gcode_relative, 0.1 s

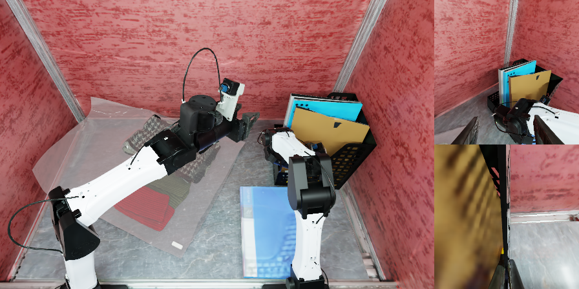R 377 -411 121, -4 -88 -47, -100 5 0, 3. L 373 -145 406, 68 -72 -15, -71 -69 12, 61. Camera -127 -60 872, 64 -1 -77, 0 -100 1

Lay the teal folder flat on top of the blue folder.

T1 G91 G1 X0.8 Y1.9 Z0.0 A0.0 B0.0 C-0.3 S0.0
T2 G91 G1 X0.0 Y0.0 Z0.0 A0.0 B0.0 C0.0 S60.3
